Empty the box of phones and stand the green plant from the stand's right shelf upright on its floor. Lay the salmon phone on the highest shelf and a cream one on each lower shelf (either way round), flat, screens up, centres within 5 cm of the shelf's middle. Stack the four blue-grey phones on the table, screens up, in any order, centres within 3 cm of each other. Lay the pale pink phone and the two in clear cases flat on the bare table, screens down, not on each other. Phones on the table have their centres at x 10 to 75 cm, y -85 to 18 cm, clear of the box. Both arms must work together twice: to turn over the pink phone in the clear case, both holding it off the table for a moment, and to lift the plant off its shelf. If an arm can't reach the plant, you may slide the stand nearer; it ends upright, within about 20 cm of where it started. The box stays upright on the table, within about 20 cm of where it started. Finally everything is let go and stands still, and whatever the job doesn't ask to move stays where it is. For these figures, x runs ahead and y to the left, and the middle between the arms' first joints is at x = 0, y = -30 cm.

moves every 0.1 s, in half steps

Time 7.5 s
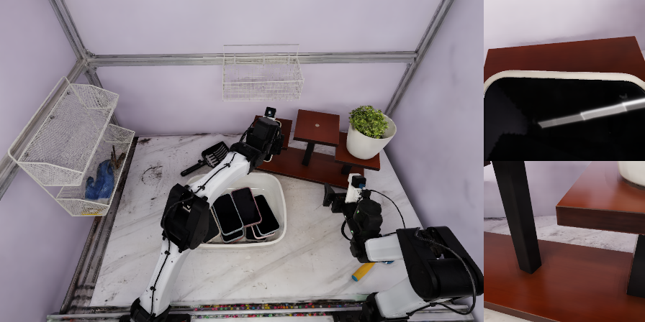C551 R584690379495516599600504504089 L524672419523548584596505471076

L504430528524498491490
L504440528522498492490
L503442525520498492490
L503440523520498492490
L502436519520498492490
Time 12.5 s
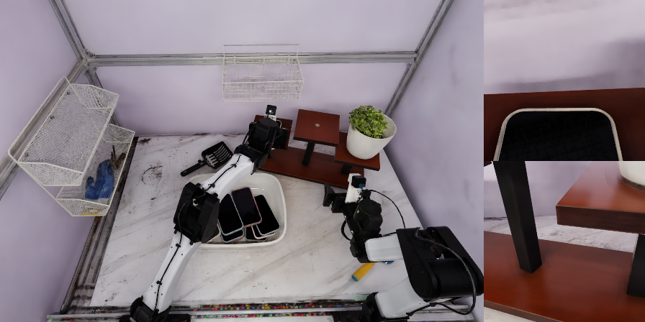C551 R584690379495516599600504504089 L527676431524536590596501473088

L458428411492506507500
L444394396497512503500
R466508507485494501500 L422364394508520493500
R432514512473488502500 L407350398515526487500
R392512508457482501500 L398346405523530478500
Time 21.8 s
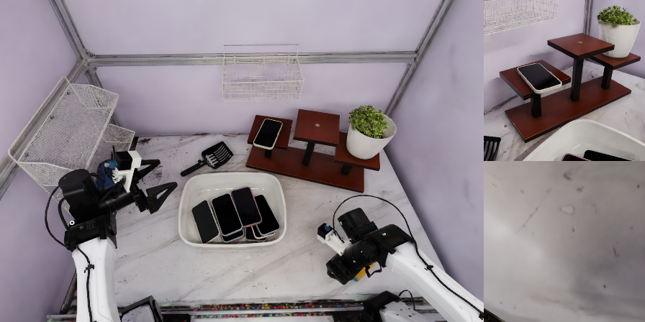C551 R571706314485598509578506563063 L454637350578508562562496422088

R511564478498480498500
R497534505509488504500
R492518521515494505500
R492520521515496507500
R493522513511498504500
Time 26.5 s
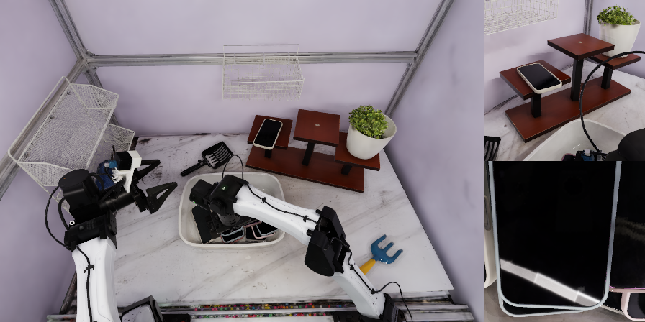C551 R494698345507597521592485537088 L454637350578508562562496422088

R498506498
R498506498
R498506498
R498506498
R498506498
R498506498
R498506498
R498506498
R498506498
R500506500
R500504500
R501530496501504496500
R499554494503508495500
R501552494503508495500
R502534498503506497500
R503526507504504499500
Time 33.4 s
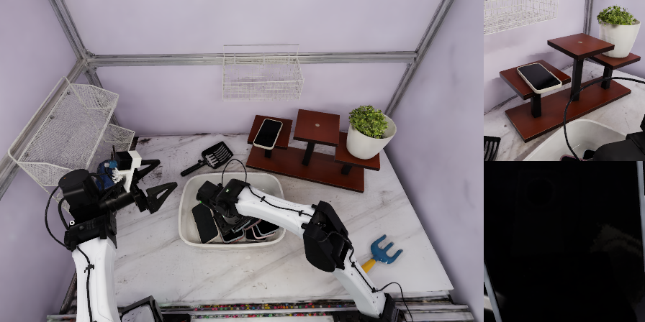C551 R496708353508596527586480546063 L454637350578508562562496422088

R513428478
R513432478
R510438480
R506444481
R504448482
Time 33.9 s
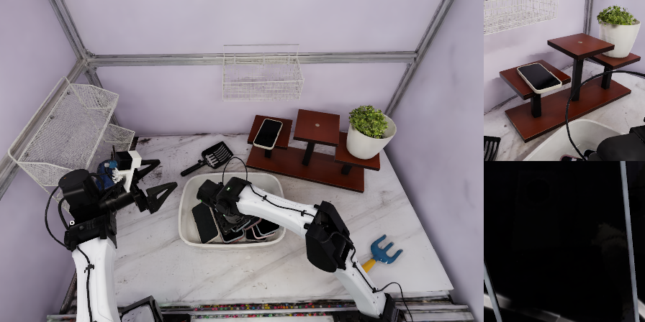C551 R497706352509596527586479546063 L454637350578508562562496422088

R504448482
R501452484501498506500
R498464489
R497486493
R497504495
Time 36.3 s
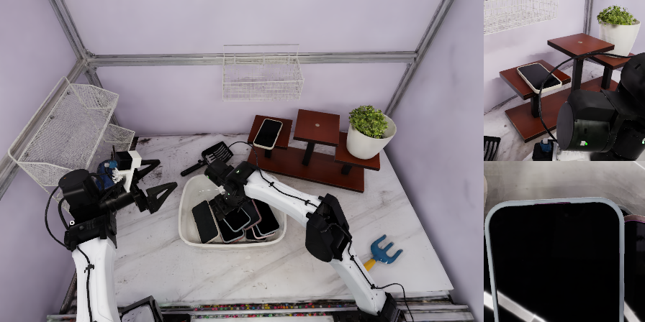C551 R490704365487596524581496559088 L454637350578508562562496422088

R479484510506492509500
R481486510505494507500
R486488509505496505500
R492490507
hold
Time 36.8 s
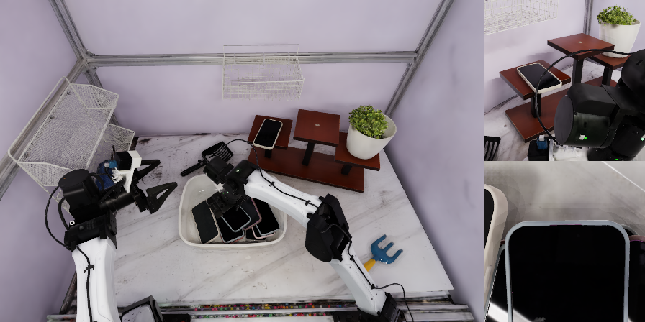C551 R488702366483595526579497561088 L454637350578508562562496422088

hold
R502502498
R502502498
R502502498
R502502498
R502502498
R502502498
R503502497
R503502497
R502522498
R504540499
R504542501
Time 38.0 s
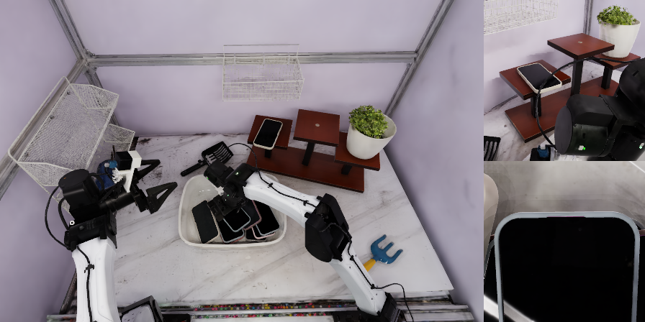C551 R489707365486596524579496562088 L454637350578508562562496422088

R497526505
R489510512504500509500
R489506514504500509500
R493502513505500507500
R496498511505500505500
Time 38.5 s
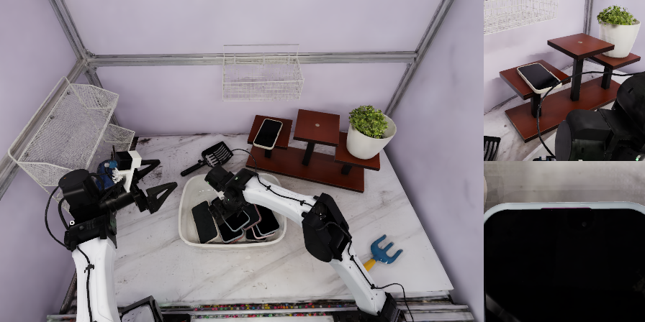C551 R489711365485596524579497562088 L454637350578508562562496422088

R498498512
R498498512
R498498510
R498498510
R498498510
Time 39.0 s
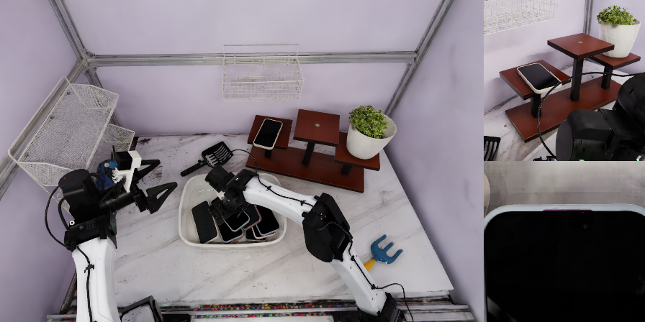C551 R488711365484595525578497562088 L454637350578508562562496422088

R498498508
R499496506
R500496502
R502496500
R502496498
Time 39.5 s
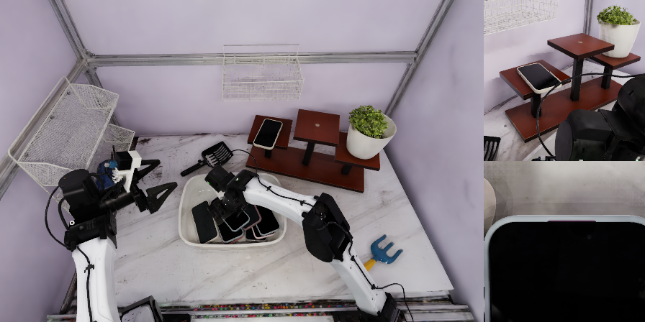C551 R487712366482595526578498562088 L454637350578508562562496422088

R502496498
R502496498
R504496501
R504496501
R502496498
R502496498
R502496498498502500475
R504496501498502500475
R504498501500502498486
R504498501500500498489
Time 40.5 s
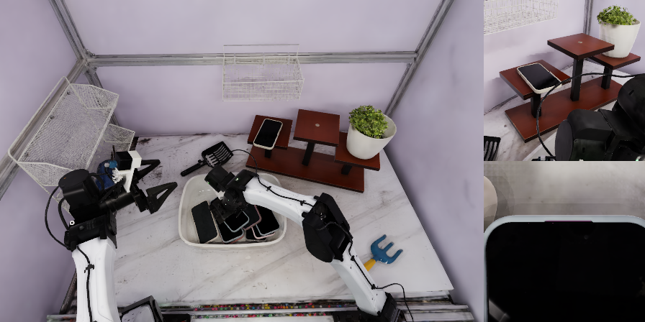C551 R487711366482595525578498562075 L454637350578508562562496422088

R504498501500500498489
R504498501500500498489
R504472501
R502448500
R532426484500498502490
R560414468
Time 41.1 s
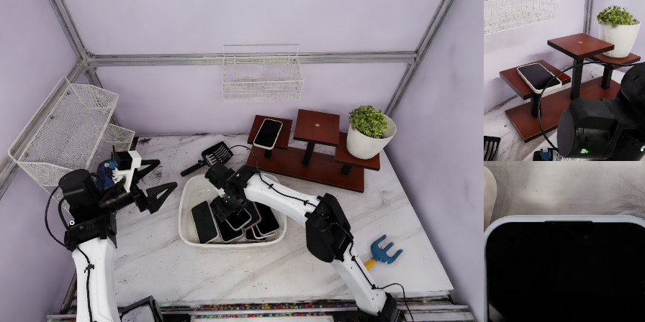C551 R491707364486596524578496562075 L454637350578508562562496422088

R601418440497496503490
R615408430500494510490
R611410430505492517490
R606424426506490520490
R599438427508490522490
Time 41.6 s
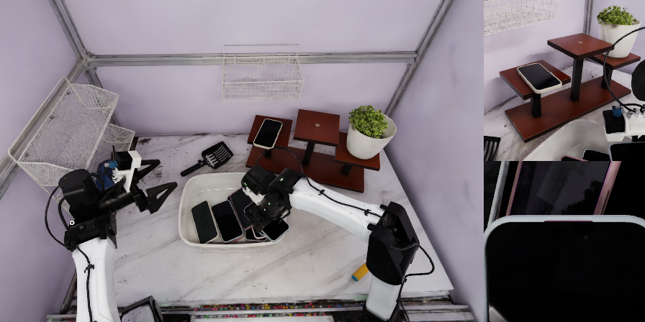C551 R520693348488597521578496562075 L454637350578508562562496422088

R597446429508490522490
R599456427510490522490
R602464426510490522490
R601494419508490522490
R597522416504490519490
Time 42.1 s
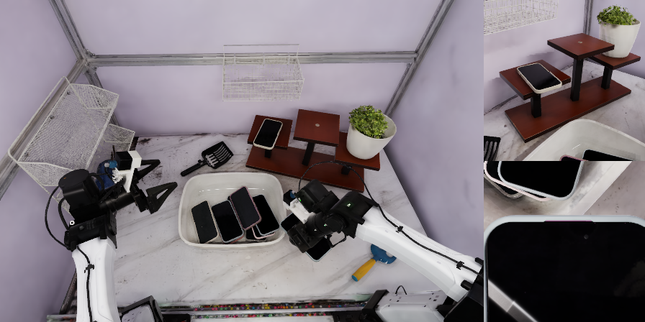C551 R546688331481595525578499563075 L454637350578508562562496422088

R577570428499490514490
R557602443496490511490
R521620470498490510490
R495618495503490513490
R472584517511490517490
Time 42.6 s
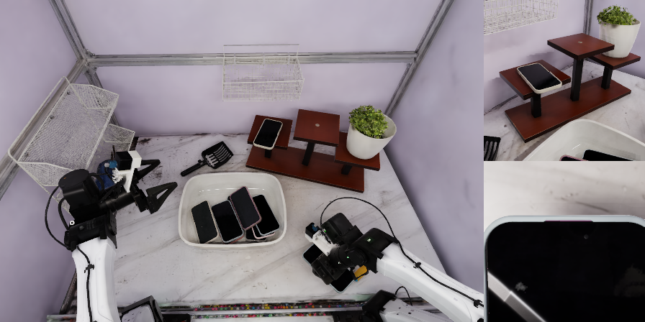C551 R562711317484597517577501563075 L454637350578508562562496422088

R461554529514492519490
R460522532514494521490
R463508529512494519490
R469502520511494517490
R473504513507494514490
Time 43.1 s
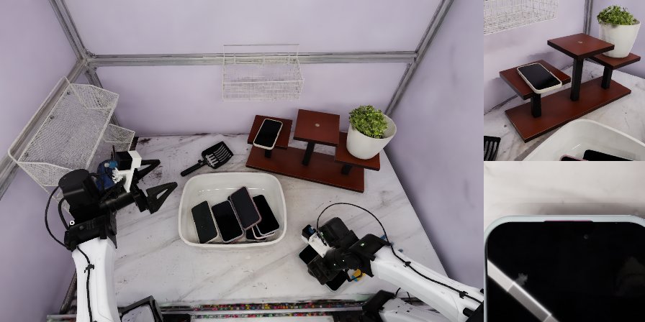C551 R560716320481596521577501564075 L454637350578508562562496422088

R476510507503494513490
R478512506503494513490
R478516506503494513490
R478516506504496511490
R478510508504496511490
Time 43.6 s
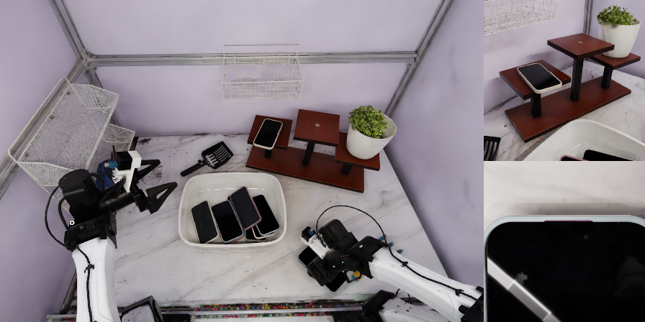C551 R560718320480596521576501565075 L454637350578508562562496422088

R478504508504496511490
R480502508504496511490
R480502506504496511490
R480502506504496511490
R480502506504496511490
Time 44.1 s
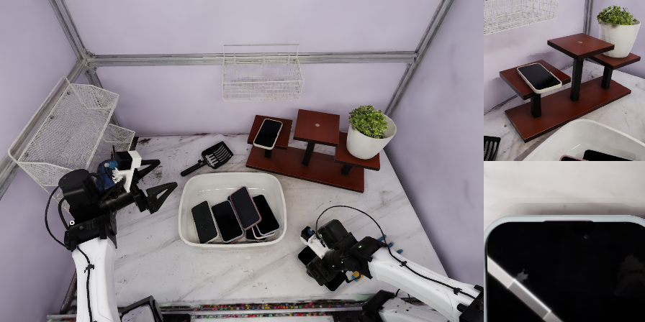C551 R559719320479595522576502565075 L454637350578508562562496422088

R483500505502496511490
R485498505502498509490
R489498502
R496500501
hold
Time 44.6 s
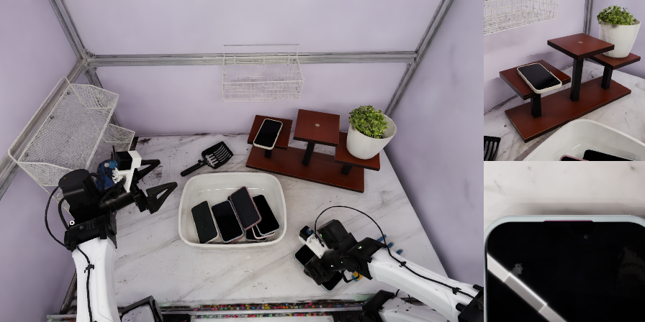C551 R557719321475594523575504566075 L454637350578508562562496422088

hold
hold
hold
R500500498498500498515
R500500498498500498515
R502500500500500498511
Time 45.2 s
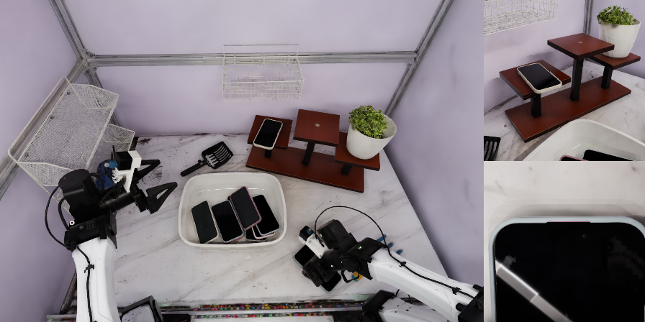C551 R557719321475594523575504566088 L454637350578508562562496422088

hold
hold
hold
R502454500
R502410500
R485364505497504497500
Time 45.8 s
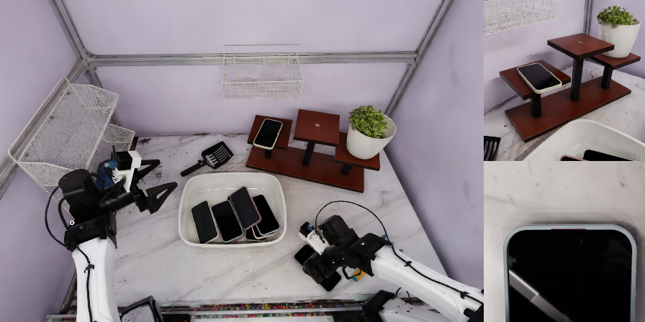C551 R556710323474593525575504566088 L454637350578508562562496422088

R471346500491506494500
R432398504477512485500
R403454512466520476500
R380500524462528469500
R374512535464536468500
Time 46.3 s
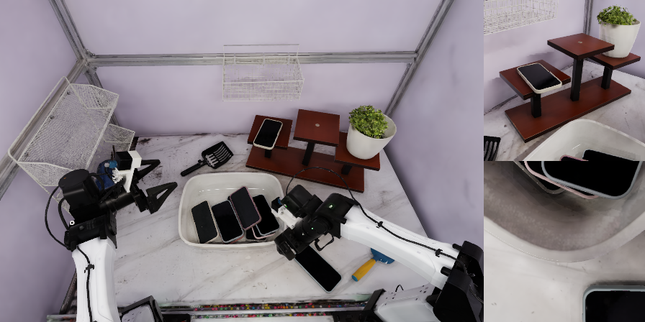C551 R533693330481597513578507563088 L454637350578508562562496422088

R371500540473538472500
R369492540479538475500
R381500530481536475500
R393508520481536475500
R416520511482532478500
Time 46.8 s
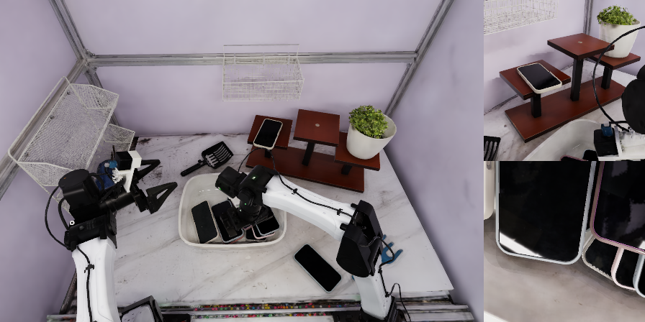C551 R499692341490599505588507547088 L454637350578508562562496422088

R432528504486530481500
R475554491488522481500
R508572483489514483500
R527560479491508484500
R517532489496506491500
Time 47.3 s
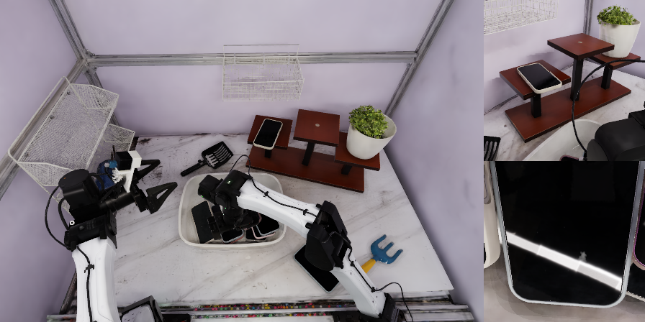C551 R494703341499600499593501537088 L454637350578508562562496422088

hold
R500492502
R504492499
R504492499
R504492499
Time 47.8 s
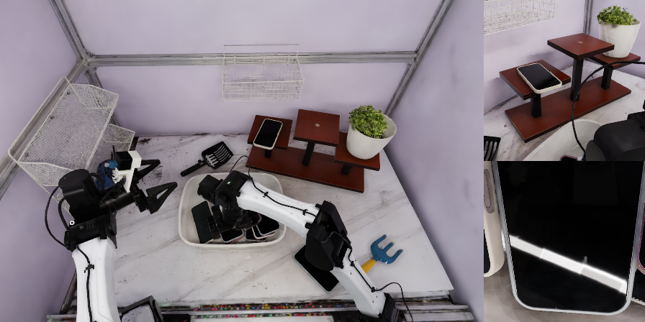C551 R493703341498600500593502536088 L454637350578508562562496422088

R505492497
R504492499
R504492499
R502492498
R502494498
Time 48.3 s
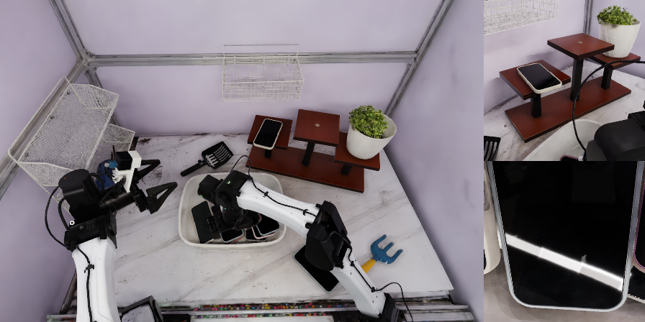C551 R493703341499600499593501536088 L454637350578508562562496422088

R500494500
R500494500
R500494500
R498496500
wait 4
R496522509
R492544517502496500500
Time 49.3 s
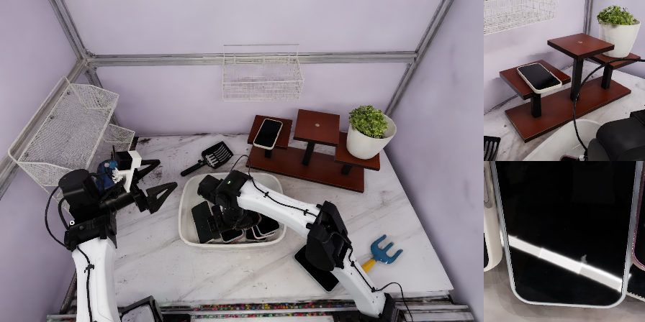C551 R493703341498600500593502536088 L454637350578508562562496422088

R492556517
R497568516
R499564512
R500560510
R502558509
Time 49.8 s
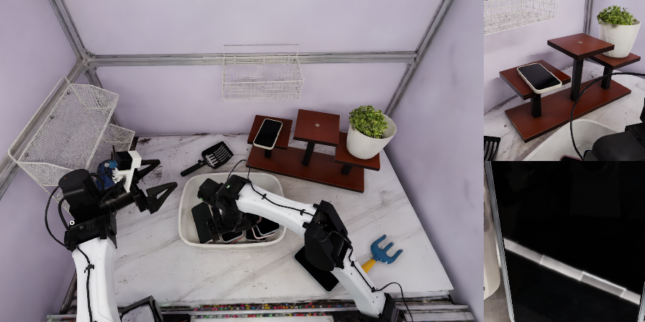C551 R492708342497600502593502537088 L454637350578508562562496422088

R505558507
R505552505
R505544505497498495500
R505538505497498495500
R507536504495498495500
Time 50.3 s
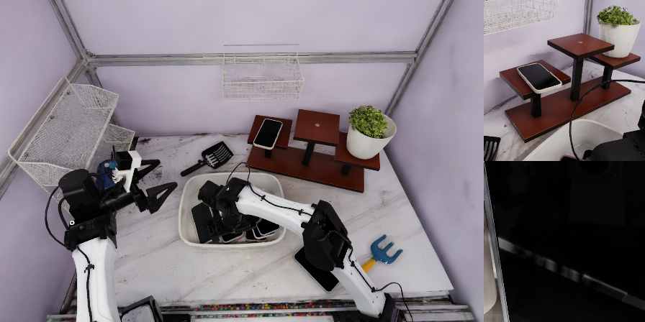C551 R491710342496600502593503537088 L454637350578508562562496422088

R508536502495498495500
R508536502495498495500
R508536502495498495500
R508532502495500495500
R504524499497500495500
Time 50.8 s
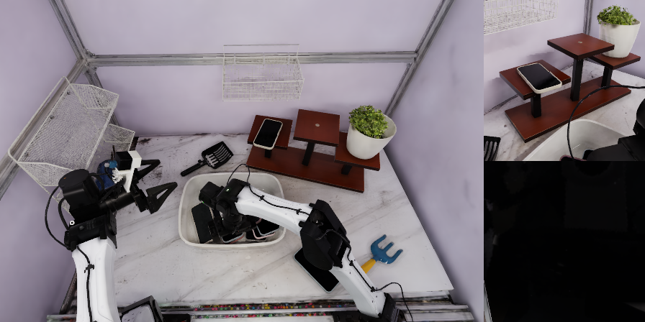C551 R492713343497600501593502538088 L454637350578508562562496422088

R502514498
R502512498
R502510498
R502510498
R502510498
R502510498
R502510498
R502510498
R504506499
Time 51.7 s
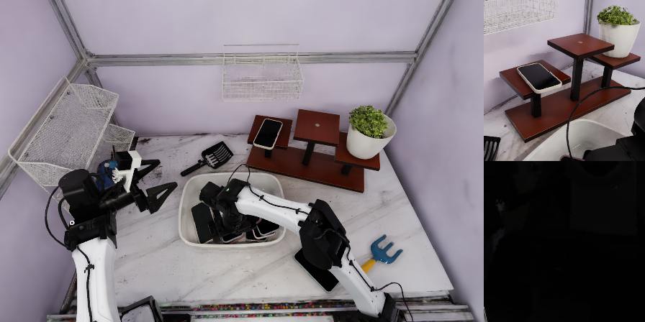C551 R492714343497600500593502538088 L454637350578508562562496422088

R504506501
R504506501
R504506501
R504506499
R504506501
R504504501
R504504499
R504504499
R504506499
R507504497497500487493
R511502494493500476493
R511500496494502478495
R512496492495502487500
R511494494497502493500
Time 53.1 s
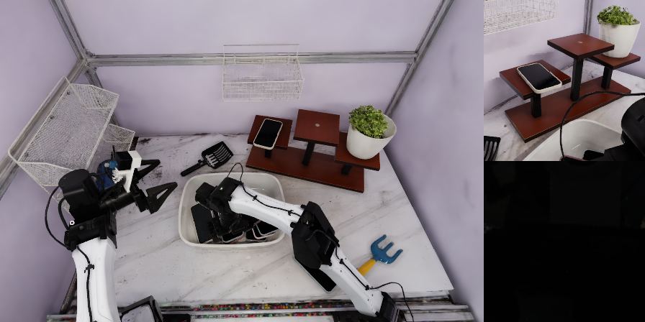C551 R492715343505600498592496538081 L454637350578508562562496422088

R507494495
R507494495
R507494495
R507494495
R507494495
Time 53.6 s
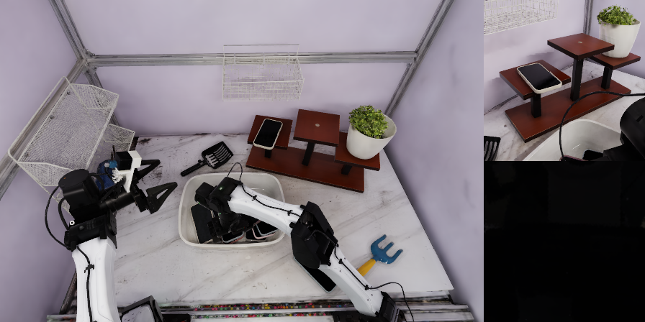C551 R492715343506600498592495538081 L454637350578508562562496422088

R507494495
R507494495
R507494495
R507494495
R507494495
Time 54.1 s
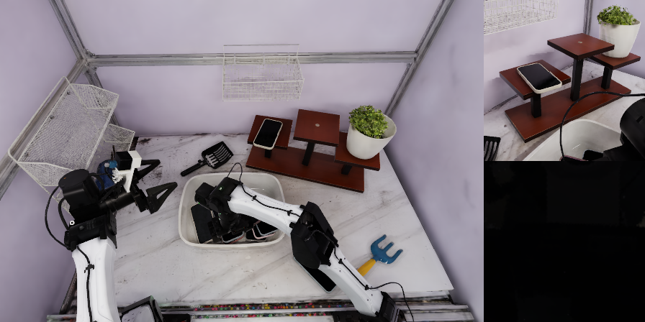C551 R493715343506600498593495537081 L454637350578508562562496422088

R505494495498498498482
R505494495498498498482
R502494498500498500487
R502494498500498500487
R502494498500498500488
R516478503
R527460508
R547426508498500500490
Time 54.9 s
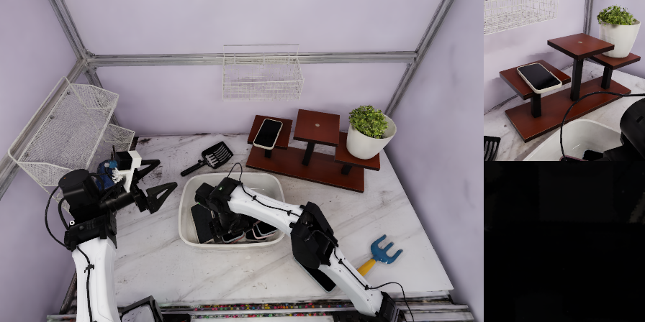C551 R494715343508600497592494538076 L454637350578508562562496422088

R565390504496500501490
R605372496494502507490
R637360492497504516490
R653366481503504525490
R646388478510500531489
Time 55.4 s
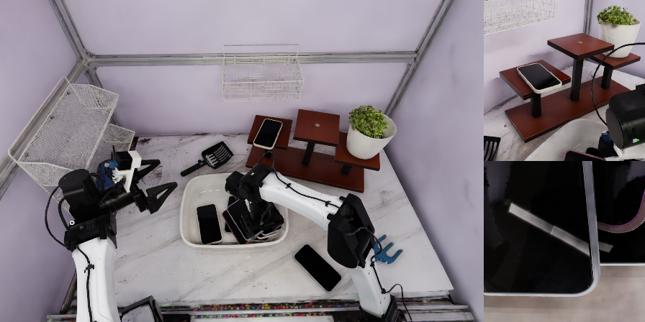C551 R522698337513598488593492537064 L454637350578508562562496422088

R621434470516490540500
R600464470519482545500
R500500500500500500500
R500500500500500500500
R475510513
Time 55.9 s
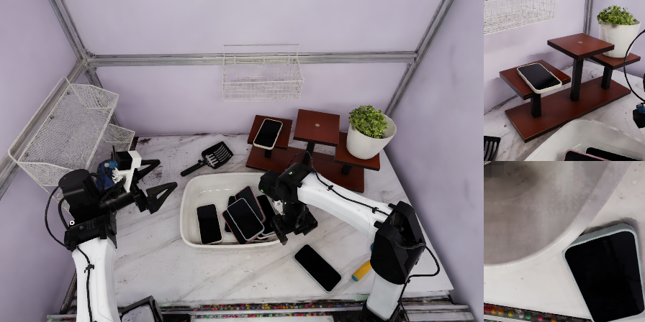C551 R540695329516597483592492540064 L454637350578508562562496422088

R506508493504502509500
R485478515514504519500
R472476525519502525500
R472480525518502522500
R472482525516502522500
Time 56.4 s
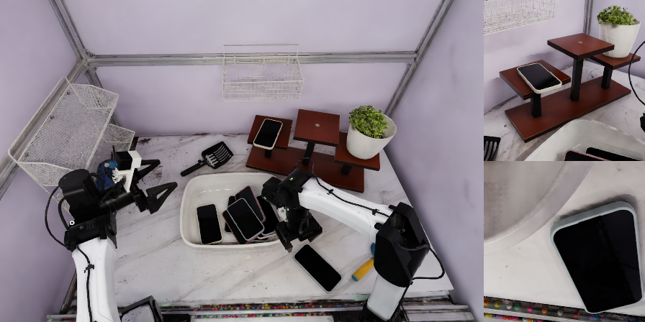C551 R543695327517597481591491540064 L454637350578508562562496422088

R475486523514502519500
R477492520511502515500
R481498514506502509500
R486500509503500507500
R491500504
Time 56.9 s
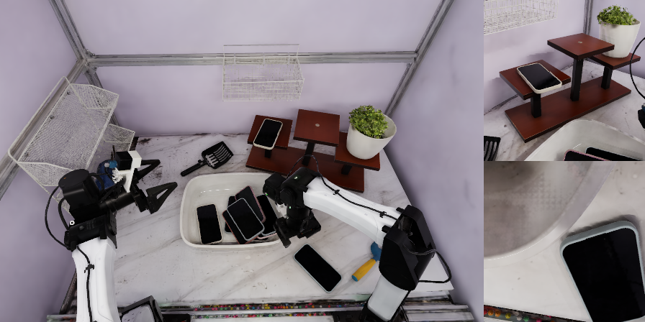C551 R540694330511599487592495538064 L454637350578508562562496422088

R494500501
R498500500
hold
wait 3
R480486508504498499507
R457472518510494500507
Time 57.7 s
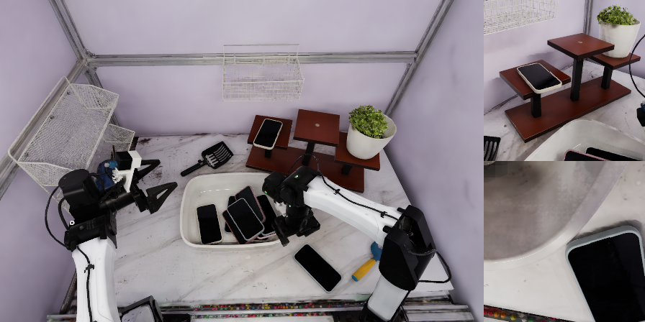C551 R538692331508599489592497538068 L454637350578508562562496422088

R415478535520488502522
R387500541525484499519
R380520544528484496510
R381526550531488496500
R404522549531492498500
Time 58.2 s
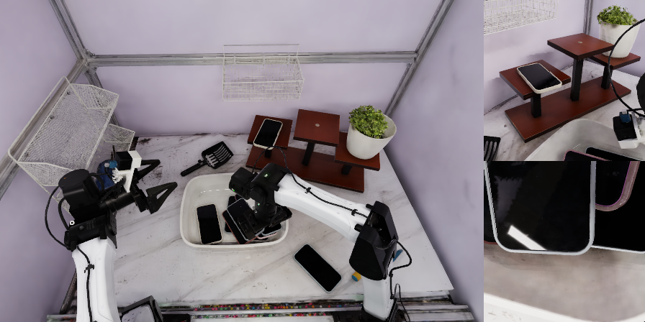C551 R515690338503600505587494549088 L454637350578508562562496422088

R421516545529494498500
R456514532519498496500
R481514523513500495500
R497516514508502493500
R500516508505502495500
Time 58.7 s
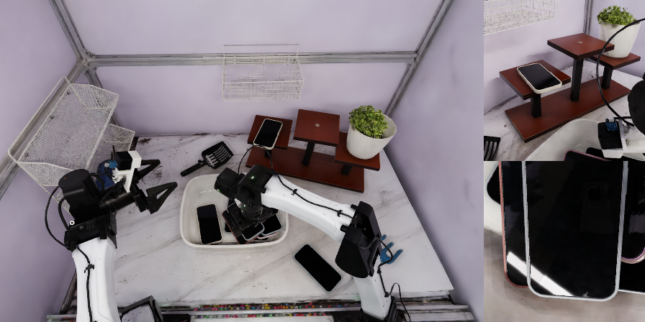C551 R507690342502599514586491551088 L454637350578508562562496422088

R501516506503502495500
R501516506503502495500
R501516504503502495500
R500516502
R498510500
